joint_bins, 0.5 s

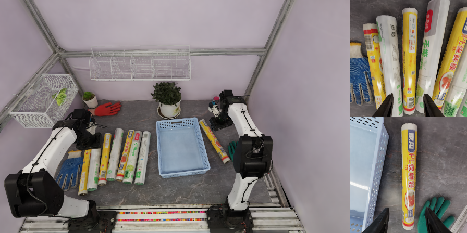R joints -1 108 97 -67 -5 -22, 408 -292 150, 21 8 -97, 36 -93 0, 51. L joints 4 84 70 -62 -1 -5, 300 328 151, 23 3 -97, 15 -99 0, 44. Camera -114 -61 879, 63 -1 -77, -1 -100 0

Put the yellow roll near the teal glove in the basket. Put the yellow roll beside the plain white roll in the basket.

127 128 92 163 127 127 137 127 133 97 164 127 127 121
